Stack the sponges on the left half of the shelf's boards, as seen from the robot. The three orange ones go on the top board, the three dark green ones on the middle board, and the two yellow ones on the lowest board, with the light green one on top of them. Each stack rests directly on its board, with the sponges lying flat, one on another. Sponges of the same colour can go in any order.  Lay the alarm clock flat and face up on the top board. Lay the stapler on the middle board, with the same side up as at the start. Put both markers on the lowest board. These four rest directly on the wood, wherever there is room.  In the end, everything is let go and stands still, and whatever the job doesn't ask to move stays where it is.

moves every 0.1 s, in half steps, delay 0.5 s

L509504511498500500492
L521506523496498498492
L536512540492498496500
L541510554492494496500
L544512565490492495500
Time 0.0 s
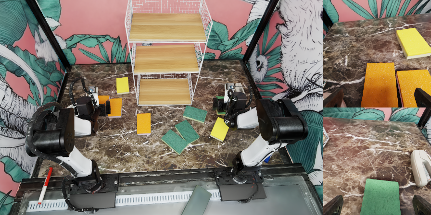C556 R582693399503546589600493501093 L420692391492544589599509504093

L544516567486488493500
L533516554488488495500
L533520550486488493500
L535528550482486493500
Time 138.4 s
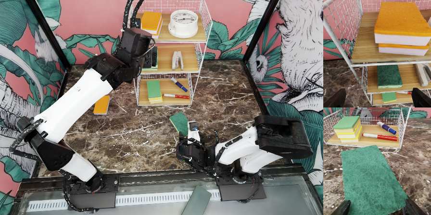C556 R529691350484536592599503516063 L478613390501541591600503497086

R483460517504510496490 L480526497506506494500
R481460517502510494490 L478532497508506494500
R469448522504512496490 L464554494506504496500
R477458517504510498490 L476534497504504496500
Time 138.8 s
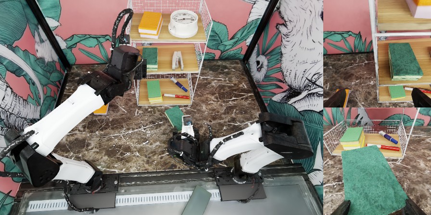C556 R523682352487534593599503512063 L469625388499540591600502500086

R481460517504510498490 L480530501506506494500
R483462519504510496490 L478532501506506494500
R471448522504512498490 L464552496504506496500
R479458519504510500490 L478534497504506496500
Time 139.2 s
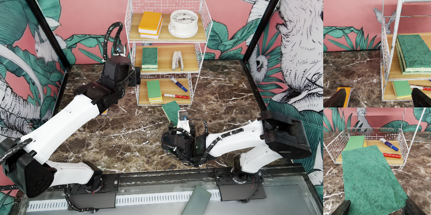C556 R518675354491532594600503509063 L463634387499540592600501500086

R479458517504510498490 L482532499506506496500
R481460519504510496490 L480532501508508496500
R471448522504512496490 L466550498506506496500
R481458519504510498490 L478534501506506496500
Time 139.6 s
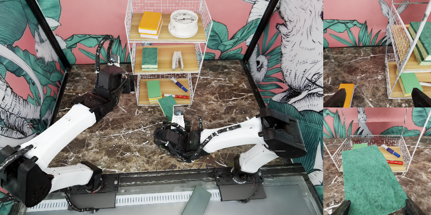C556 R513669357493530595600504506063 L456643386499540592600501501086

R481458519504510498490 L482530501506508496500
R481460519504510496490 L480530503508508496500
R471450522506512498490 L466548500508506496500
R481460517504510498490 L480532501506506496500
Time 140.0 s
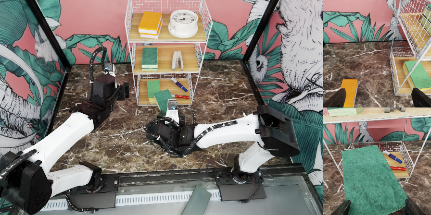C556 R507661359497527596600505502063 L448654384497541591600501502086

R483460517504510496490 L484530503508508496500
R481458519504510496490 L482528507510510497500
R471450524506512496490 L468552504508508498500
R483462519504510498490 L480542505504508500500
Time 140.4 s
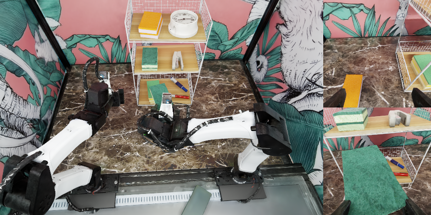C556 R503655361499526597600506499063 L443662384498541591600501502086

R485462517504510496490 L486538505506510498500
R483460519504510494490 L481532509510510499500
R473450523504512496490 L468550506508508498500
R483464517504510496490 L482536505506508498500
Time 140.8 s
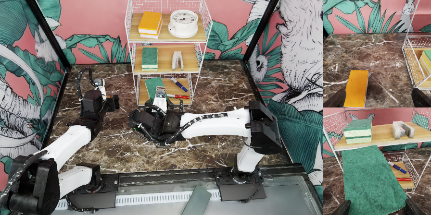C556 R498648364502523597600507496063 L436670383497541591600500503086

R489468515504510494490 L488528507508510498500
R493474516502510492490 L485518511514510499500
R485470517502510496490 L479532509510508499500
R489472515502508496490 L482532505508508500500
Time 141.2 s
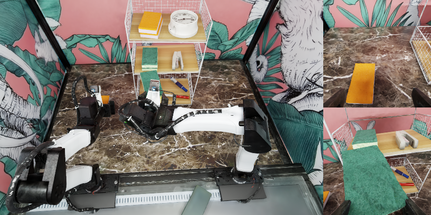C556 R492641366505521598599509493063 L430680382497542591600500503086

R499484510502506494490 L497504510512510501500
R501488510502506494490 L499494512514510501500
R499490510502506494490 L499498510512510501500
R495488512502506496490 L496510504506508500500
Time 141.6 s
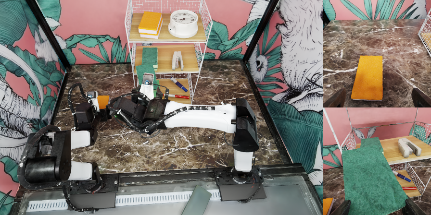C556 R488635368508520598599510490062 L424689381497543590600500504086

R499488510502506496490 L498514502504506498500
R501490510502506496490 L500508504504506498500
R501490510502506496490 L500508504504506498500
R499492510502506496490 L500510502504506500500
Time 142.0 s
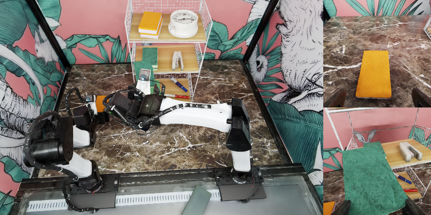C556 R486632369510519598599510488062 L421693382498542591600500503086

R499492510502506496490 L500512502502506500500
R502496508502504496490 L504508500502506500500
R506498508500504496490 L506502502502506498500
R506500506 L508498502502506498500
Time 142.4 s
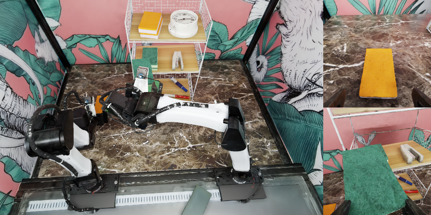C556 R485630369511518598599510487062 L419696382498541591600500502086

R506500506 L508502500500506498500
R504500506 L508504500
R504502506 L508504500
R504502506 L508504500
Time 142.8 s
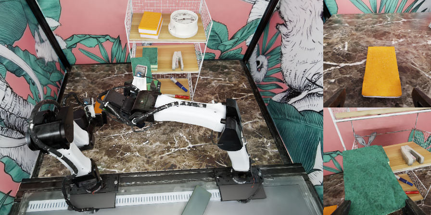C556 R484629370512518598599510486062 L418698382498541591600500502086

R504500504 L506502500
hold
hold
hold
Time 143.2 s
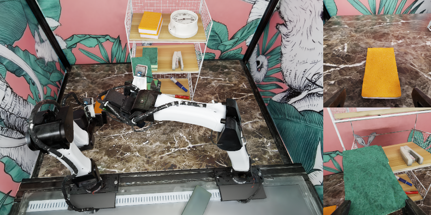C556 R484628370512518598599510486062 L418697382499540592600500501086

hold
hold
R499502510 L500504504
R501502520500502500490 L500508506
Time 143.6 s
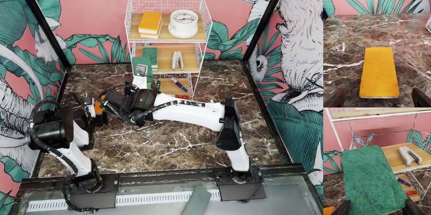C556 R485629371513518598598508485062 L419698382501540592600500500086

R504504538 L500514508
R507510550500502498490 L497512512
R508512567500502498490 L497510518
R510500577 L497508522508500502500
R505484560500496508490 L497500522508500502500
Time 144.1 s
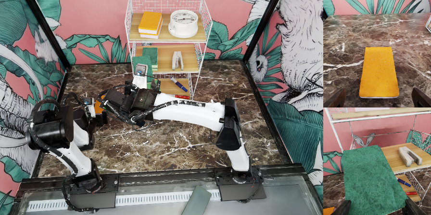C556 R485628371514517598598509484062 L419698382501541591600499500086

R503480562502494508490 L499500524510500503500
R499476560501492510490 L499496524510500503500
R499484560502492508490 L499502524508500502500
R497488550500492508490 L497500520506498502500
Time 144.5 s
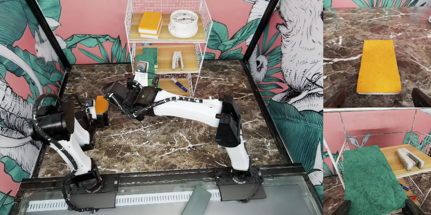C556 R487633381520516597598504479062 L419703382501543590600499500086

R494496542500490506490 L497498520506498502500
R486504533498488504490 L497500518506498500500
R484508531498488504490 L497504516
R484514529498490502490 L497506512
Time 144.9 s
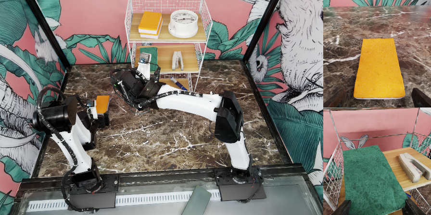C556 R489633392522516596597505477062 L419706384501542591600499499086

R483516525498490502490 L497502512
R483514521498490502490 L495500512
R483510521500490504490 L495498514
R485508521500490504490 L495500512
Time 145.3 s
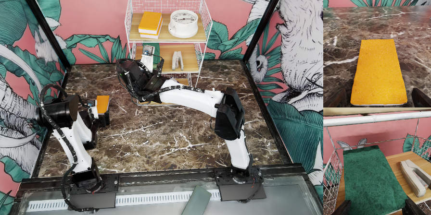C556 R492631399523515596597507476062 L419707385502541591600499498086

R485508519500490504490 L495502512
R485508513498490504490 L496502508
R484508507498490504490 L498498508
R482508505498490504490 L496496506
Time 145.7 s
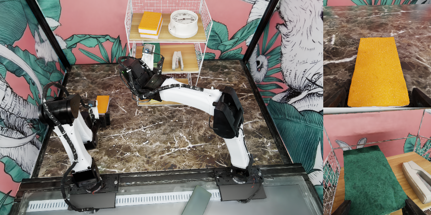C556 R492632402523516596597506476062 L419708386502541591600499498086

R482508503500490502490 L496496506
R484506503500490502490 L496496506
R484506503500490504490 L496498506
R486508501498492502490 L498498504
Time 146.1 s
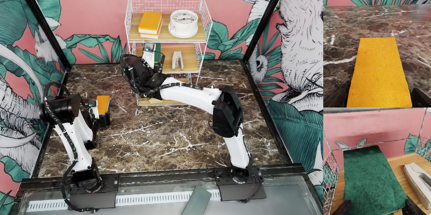C556 R492633405523516596597507476062 L419709387502540591600499498086

R492504502
R496502500
hold
hold
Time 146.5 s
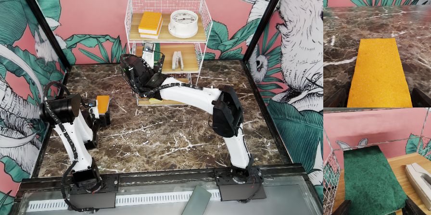C556 R491633405521516596597507477062 L419709387502540592600500498086

hold
hold
hold
R502498500500502500527 L500502500498500500460
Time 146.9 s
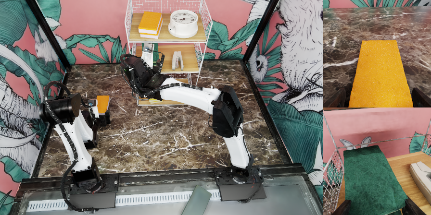C556 R490634405518517597598508480062 L418708388501539592600500500086

R502500500500502500527 L500502500500500500460
R502498500500502500523 L500502500500500500460
L500502500500500500460
L500500500500500500460
L500500500500500500460
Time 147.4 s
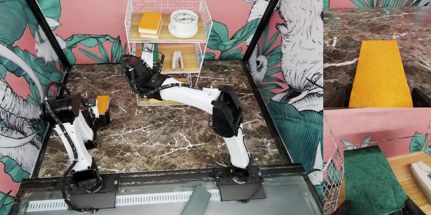C556 R490634405518517597598508481063 L418708388500539592600500500077

R502492498 L500490498
R502486496 L500478498
R502476492 L504462494
R503472490 L511446491
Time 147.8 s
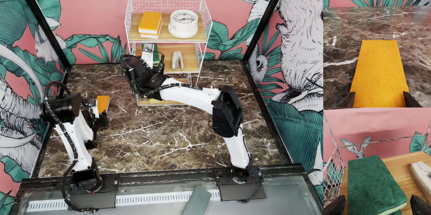C556 R490634405518517597598507481087 L418709388500540592600499500054

R503464486 L521438481498502500490
R505460484 L530440474494502500490
R509454480 L534444468490502497490
R513452477502498502500 L536450464488500497490
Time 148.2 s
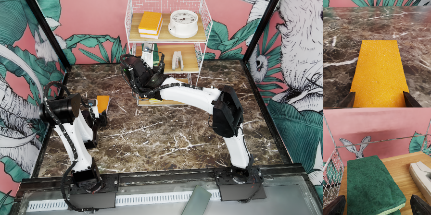C556 R490633405518517597598507480087 L418707388501539592600499500054

R513456477 L524480465484498497490
R522452471502494504500 L524486463480498497490
R532446468502492504500 L524486463480498497490
R534446466500490504500 L528470467484500497490
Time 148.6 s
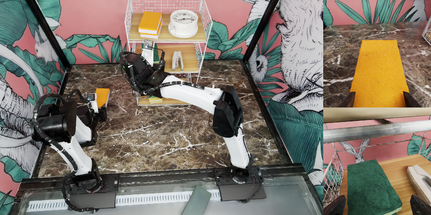C556 R491630405520517597598506479087 L422693388502533594600501498054

R534454468500488504500 L530450474490500499490
R532466470498488502500 L527446475490498499490
R534478472496486500500 L532444472490498499490
R523478479498488502500 L519462477490496499490
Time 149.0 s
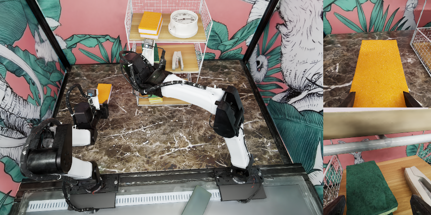C556 R492629404520518596598505479087 L428683385504533594600501496054

R527476477498486502500 L517464477488496499490
R531476478498486504500 L519460475488496499490
R539478476498486504500 L530438474492498500490
R533474482500488506500 L519444479
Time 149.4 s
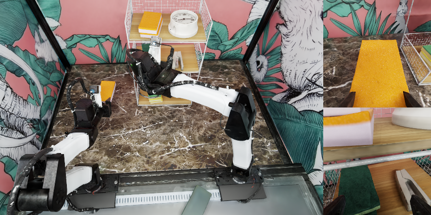C556 R498624400517519597598505482087 L434672381507533594600500493053

R533474482502488506500 L515446479496494502490
R533478482500486504500 L517450475494494502490
R539484480500484504500 L528436471494496502490
R531478484500488506500 L515440477
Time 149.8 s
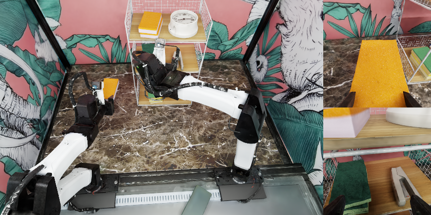C556 R502625397513522597599502486087 L440664379509535593600499491053

R531476484502486506500 L511438479498494500490
R531480482500486506500 L513444477496494502490
R539488480498484502500 L523430475
R531484484500486504500 L515444481498496502490
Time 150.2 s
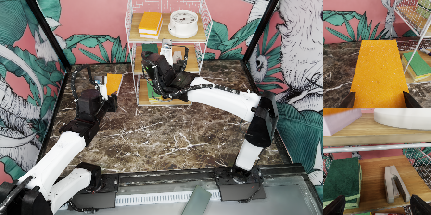C556 R507625395509524597599501490087 L446655376510536593599499489053

R529484482500486504500 L511448483498494502490
R529488480500486504500 L513450483496494504490
R535492478500484502500 L525434481
R529488482500486504500 L515442485500496502490
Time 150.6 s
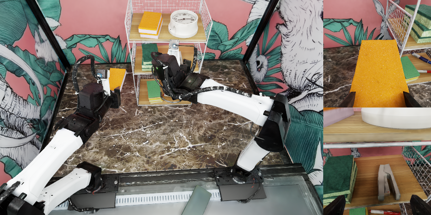C556 R512625393505525597600501494087 L452643374512535593599499488053

R529484482500486504500 L509444484
R529486482500484504500 L511446487498494502490
R535496478498484500500 L523430487
R529496480498486500500 L515444489
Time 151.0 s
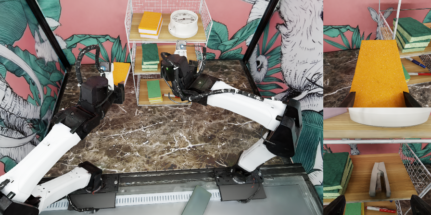C556 R518625391502527596600501498087 L458634372513535593599499486053

R527494479500486500500 L511444489498494502490
R527498479498484500500 L513446491498494504490
R535502478496484498500 L524432493498498504490
R527496479498484500500 L512448493
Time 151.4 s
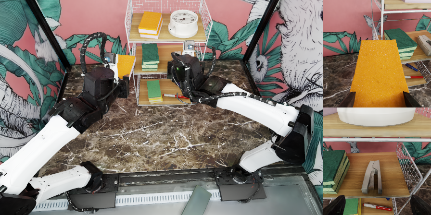C556 R523624389498529596600501502087 L464623371515534593599499485053

R525496479498484500500 L508450494498496504490
R523502477498484500500 L510450495498496506490
R525504477498484500500 L518442497498498506490
R523502479498484500500 L514450497
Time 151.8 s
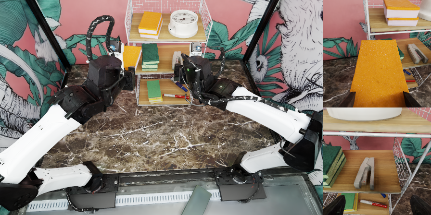C556 R529625388494530595600501506087 L470612370516533593599498484053

R519498481500486500500 L504462496498496506490
R513500483500486500500 L498474496498496506490
R509502482500486498500 L496478496498496506490
R507500484500488500500 L496482496498496506490
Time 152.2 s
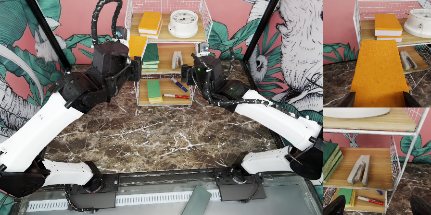C556 R535625386490532594599500510087 L477601371518532593598498482053

R507498486500490500500 L494484496498496504490
R505498486500490500500 L494486496
R507498486500490500500 L492488496
R507498486502490500500 L494486496
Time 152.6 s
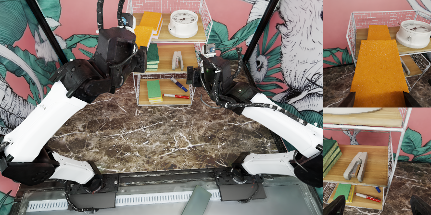C556 R538625384487533593599500513087 L481595371518532593598498481053

R507498486502492502500 L494486496
R503498488502492502500 L490492495
R501496490502494502500 L488496495
R501496490502494502500 L484502495
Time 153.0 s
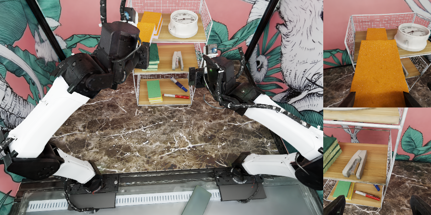C556 R539626384486535593599500515087 L482592372518532593598499482053

R501496490502494502500 L486500495
R500494492504494502500 L486498495
R500494492 L486498495
R498494496 L488498495
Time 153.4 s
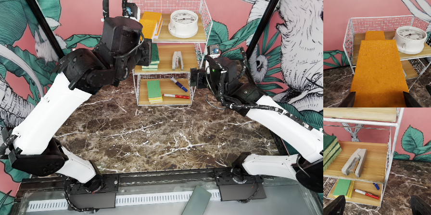C556 R540626383484535592599500517087 L484590372518532593598498482053

R496494500 L490498497
R496494502 L492498498
R498496502 L496496498
R498496502 L496496498
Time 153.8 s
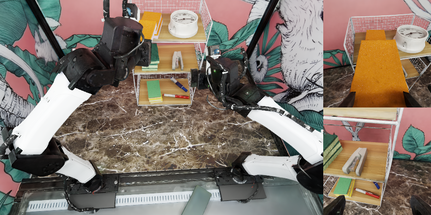C556 R540626382483535592598500518087 L483590372517533593598499482053

L496494498
L498496498
L498496498
L498496498
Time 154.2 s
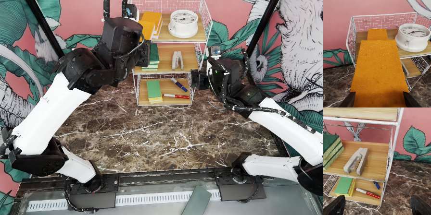C556 R540626382482534592598500519087 L482591372516534593599500483053

L498496498
L498496498
hold
hold
